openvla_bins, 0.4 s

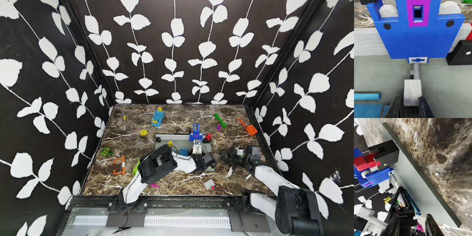R 265 227 858, -66 -4 75, 21 95 24, 30. L 114 207 923, -1 -31 95, 100 4 2, 21. Camera 883, 1 -63 -77

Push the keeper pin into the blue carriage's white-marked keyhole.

128 128 128 128 128 128 82 128 128 128 128 128 128 0
